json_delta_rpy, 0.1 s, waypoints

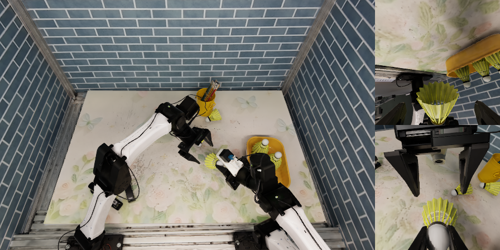R 230 -158 187, 64 59 -49, 74 -65 17, 25. L 292 -100 166, -28 -61 -74, 74 -63 23, 82. Camera -107 -22 926, 57 -2 -82, -2 -100 1

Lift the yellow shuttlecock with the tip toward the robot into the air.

{"right": {"position": {"x": -0.5, "y": -20.0, "z": 20.0}, "rotation": {"roll": -0.8, "pitch": 4.5, "yaw": -2.4}, "grip": 0.19}, "left": {"position": {"x": 25.2, "y": 9.4, "z": -15.0}, "rotation": {"roll": 1.4, "pitch": -3.4, "yaw": -2.8}, "grip": 0.76}}
